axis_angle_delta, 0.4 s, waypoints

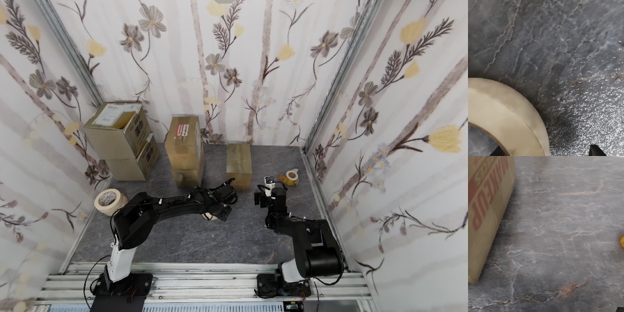R 380 -271 78, 87 9 -48, 14 -99 7, 95. L 290 -56 31, 30 -18 -94, -50 -86 1, 54. Camera -111 -86 883, 67 -2 -75, 0 -100 3

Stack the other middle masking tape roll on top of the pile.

right position: 0.0 0.0 0.0
left position: 0.1 0.5 -1.0; rotation: 0.76 0.65 0.02 0.6; gripper: 5.5
